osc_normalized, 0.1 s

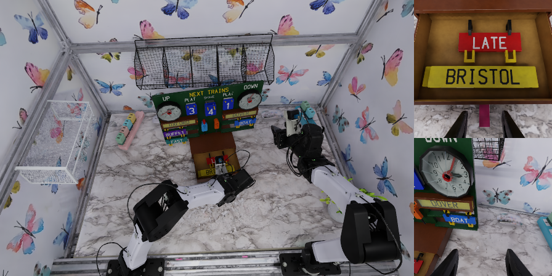R 450 -247 223, 91 23 -33, 25 -97 -1, 55. L 320 -14 43, 64 8 -76, 13 -99 1, 37. Camera -89 36 945, 57 0 -82, -3 -100 -2

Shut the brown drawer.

[-0.007, -0.016, -0.006, -0.003, 0.003, 0.006, -0.17, 0.002, 0.002, -0.007, 0.000, 0.000, 0.000, 0.23]
